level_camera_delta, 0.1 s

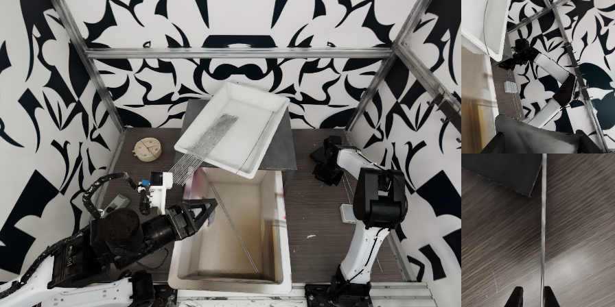R 396 866 528, 10 98 17, 84 1 -54, 20. L -47 494 232, 80 17 57, 38 -89 -26, 61. Camera 903, 1 79 61, 100 -1 0

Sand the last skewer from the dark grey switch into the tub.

R501507492497499501501 L500500500500500500496
